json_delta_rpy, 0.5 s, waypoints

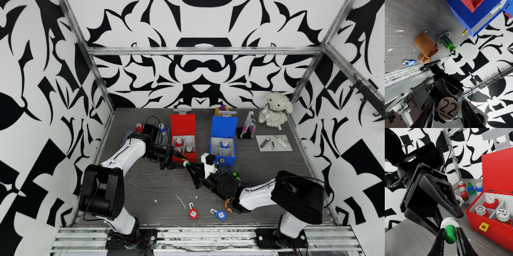R 245 71 176, 65 76 0, 71 -61 -35, 13. L 263 100 174, -12 -90 -42, 68 -38 63, 33. Camera -128 72 892, 63 -1 -78, -1 -100 1

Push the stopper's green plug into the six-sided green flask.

{"right": {"position": {"x": -0.2, "y": -0.1, "z": -0.5}, "rotation": {"roll": 0.2, "pitch": 0.0, "yaw": 0.0}, "grip": 0.09}, "left": {"position": {"x": -2.0, "y": -2.0, "z": 0.0}, "rotation": {"roll": -0.2, "pitch": -0.6, "yaw": 0.3}, "grip": 0.36}}
